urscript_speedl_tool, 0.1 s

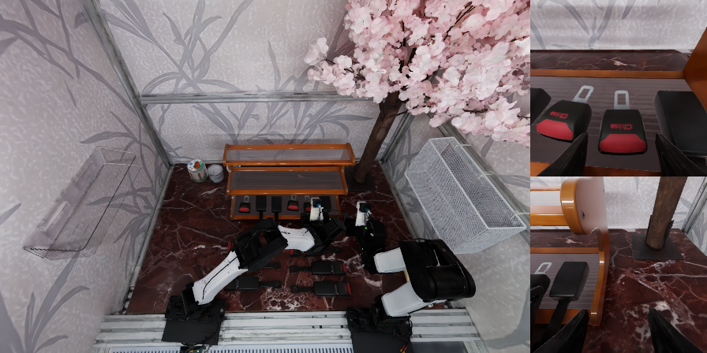R 350 825 466, -1 35 94, 100 0 1, 64. L 188 858 509, -6 34 94, 100 1 6, 67. Camera 905, -1 77 63, 100 1 0

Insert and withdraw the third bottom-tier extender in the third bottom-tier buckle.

speedl(in_tool([0.000, 0.000, 0.000, 0.00, 0.00, 0.00]), a=5) # right
rq_move(79) # right
speedl(in_tool([-0.008, -0.013, 0.013, 0.07, 0.04, -0.02]), a=5) # left
rq_move(70) # left
